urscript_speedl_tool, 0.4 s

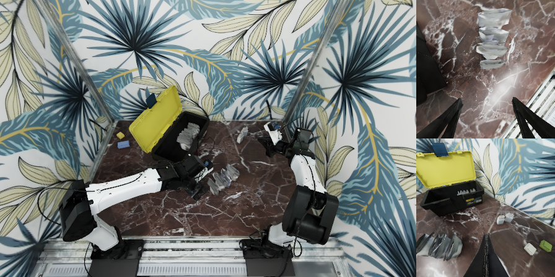R 240 659 520, -62 38 68, 74 0 67, 0. L -38 745 338, 35 89 29, 64 0 -77, 83. Camera 894, 0 78 62, 100 0 0

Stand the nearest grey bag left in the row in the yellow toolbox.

speedl(in_tool([0.000, 0.000, 0.000, 0.00, 0.00, 0.00]), a=5) # right
rq_move(255) # right
speedl(in_tool([-0.008, 0.022, 0.031, -0.01, 0.00, 0.04]), a=5) # left
rq_move(26) # left
